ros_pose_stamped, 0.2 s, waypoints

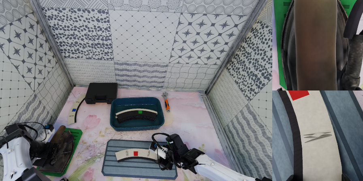R 191 -119 35, 21 48 -85, 93 -37 2, 55. L 168 449 112, 23 -2 -97, -3 -100 1, 78. Camera -55 14 820, 69 1 -72, 4 -100 2
right_pose: {position: {x: 0.1911, y: -0.1189, z: 0.0352}, orientation: {x: -0.795, y: -0.540, z: -0.233, w: 0.146}}
right_gripper: {position: 0.0550}
left_pose: {position: {x: 0.1680, y: 0.4488, z: 0.1115}, orientation: {x: 0.993, y: -0.013, z: 0.114, w: 0.009}}
left_gripper: {position: 0.0780}

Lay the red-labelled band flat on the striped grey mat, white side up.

right_pose: {position: {x: 0.1878, y: -0.1238, z: 0.0243}, orientation: {x: -0.799, y: -0.539, z: -0.219, w: 0.154}}
right_gripper: {position: 0.0436}
left_pose: {position: {x: 0.1678, y: 0.4486, z: 0.1116}, orientation: {x: 0.993, y: -0.013, z: 0.114, w: 0.009}}
left_gripper: {position: 0.0782}
